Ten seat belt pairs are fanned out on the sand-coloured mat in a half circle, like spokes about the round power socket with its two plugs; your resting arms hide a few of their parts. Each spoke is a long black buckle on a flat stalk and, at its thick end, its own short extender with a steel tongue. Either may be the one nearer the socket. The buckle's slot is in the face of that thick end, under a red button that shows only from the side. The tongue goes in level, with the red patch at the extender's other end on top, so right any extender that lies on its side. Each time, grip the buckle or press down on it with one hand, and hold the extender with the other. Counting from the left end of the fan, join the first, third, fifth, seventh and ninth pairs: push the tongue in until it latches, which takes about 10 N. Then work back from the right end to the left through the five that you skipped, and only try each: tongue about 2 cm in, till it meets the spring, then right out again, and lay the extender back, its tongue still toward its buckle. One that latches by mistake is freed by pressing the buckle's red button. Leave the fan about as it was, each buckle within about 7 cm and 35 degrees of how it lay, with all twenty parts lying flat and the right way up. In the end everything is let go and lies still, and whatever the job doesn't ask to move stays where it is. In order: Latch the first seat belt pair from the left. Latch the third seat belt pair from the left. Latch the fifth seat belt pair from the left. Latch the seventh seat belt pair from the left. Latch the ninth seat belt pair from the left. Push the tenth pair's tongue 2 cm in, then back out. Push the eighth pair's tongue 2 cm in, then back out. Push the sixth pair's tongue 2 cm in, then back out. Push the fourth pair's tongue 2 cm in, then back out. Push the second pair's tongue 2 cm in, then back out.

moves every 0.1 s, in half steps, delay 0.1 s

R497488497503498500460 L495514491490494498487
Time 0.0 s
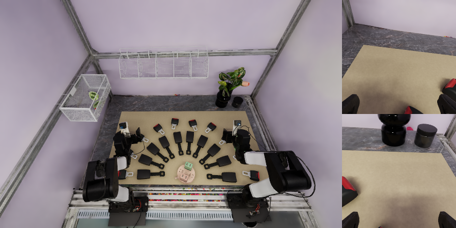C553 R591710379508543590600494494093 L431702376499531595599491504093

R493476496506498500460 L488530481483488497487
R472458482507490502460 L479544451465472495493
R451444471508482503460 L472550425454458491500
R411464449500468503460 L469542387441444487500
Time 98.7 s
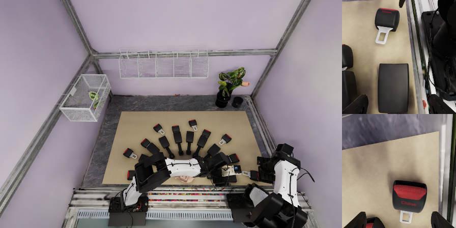C553 R613714313504599516479517404076 L570713308572570497493504400071

hold
R496502498499502501500 L499504501
R493502496499506501500 L500504503
R489504494499510501500 L500510508
R485508492497510503500 L500516511
R486520494496506504500 L502528514498500504500
R489530494493504507500 L505540514500500506500
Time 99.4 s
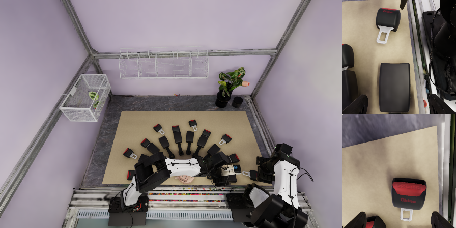C553 R611714313503599516475516405076 L570713309572569497493503400071

R494540497490502510500 L508552509500500508500
R499546501490500510500 L510568505498502510500
R500546503490498510500 L508572503498502513500
R500544503491498508500 L508566503498500510500
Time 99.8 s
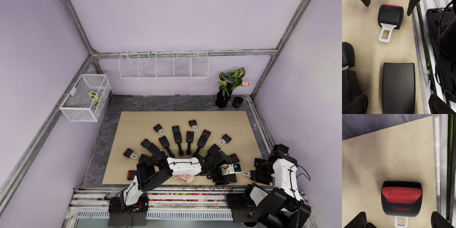C553 R610721311497600507474506404076 L571718310570571497493502400071

R501534501494498505500 L508550500498500507500
R500526500496498504500 L507540499
R501518499 L507534499
R502512496497500503500 L507532499
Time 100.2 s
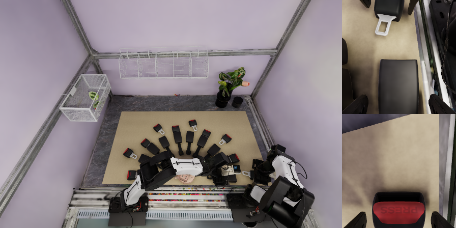C553 R610725312493600504474502404076 L571720310569572497493502400071

R502510496 L506532497
R500508494 L507532499
R500506497 L506532497
R500504497 L504528499
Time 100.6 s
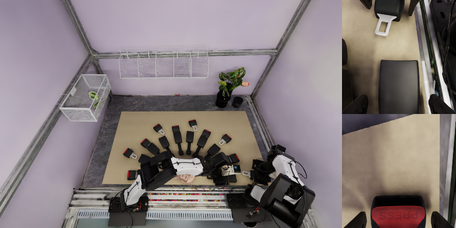C553 R610725311493600503473501404076 L572722310568573496493501400071

R500504497 L501516499
R500504497 L503502503
R500504497 L503496503
R499504499 L503498503
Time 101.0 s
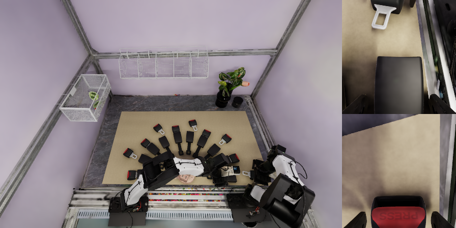C553 R610725311493600503473501404076 L572724310568573496493501400071

R499504499
hold
hold
hold
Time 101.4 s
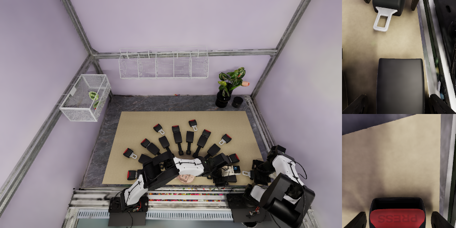C553 R610726311493600503474501404076 L572724311568573497494502400071

hold
R500500500500500500460 L497500500501500501462
R499500499500500500460 L499500499501502501462
R499498499499500501476 L500500500500500500480
R495498494497500503484 L501498501500500500486
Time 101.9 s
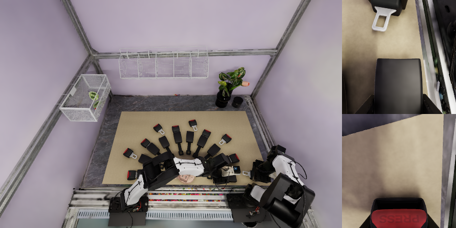C553 R610726311493600503474501404051 L572724310568573496493501400049

R496492496497500503484 L507486504502500496486
R497484497499498501484 L512474508502498493486
R498482504499488501490 L514470515503492492490
R500482511500476500490 L515470522503486492490
R500482530501458499490 L514470530503478492490
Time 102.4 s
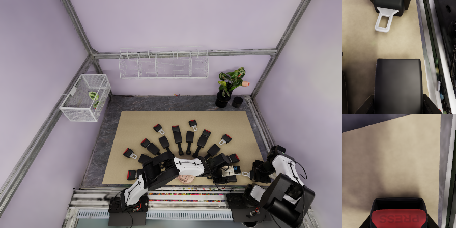C553 R609726311491600502477500403051 L572724310568573497495501400049

R501484545506442497490 L516470537503472492490
R501484545506444497490 L514470539505472490490
R504486543506454497490 L513470540505474490490
R507486534506472497490 L513472534506482492490
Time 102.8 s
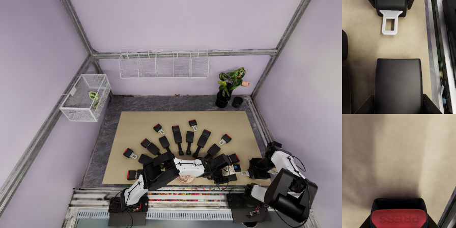C553 R608725315490599499502499400051 L572724312567574503504501400049

R509486527504486496490 L510474526505488490490
R511486520506494495490 L508484517503492494490
R509486519506496495490 L503496509502494496490
R508486517506498495490 L497506506500494500490
